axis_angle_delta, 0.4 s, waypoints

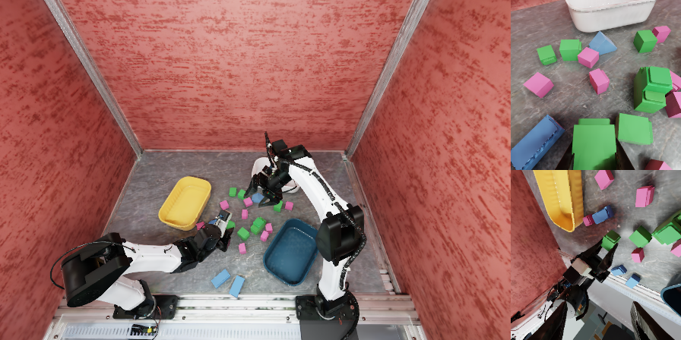R 297 -60 234, -18 65 -74, -17 -76 -62, 61. L 262 42 74, 72 -42 -55, -50 -87 1, 31. Camera -114 -64 906, 63 0 -78, 0 -100 0

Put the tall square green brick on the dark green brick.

right position: -1.8 2.9 0.6; rotation: 0.69 -0.45 0.57 24.7; gripper: 6.2
left position: -2.1 2.0 5.2; rotation: 0.16 -0.60 -0.78 16.0; gripper: 0.0
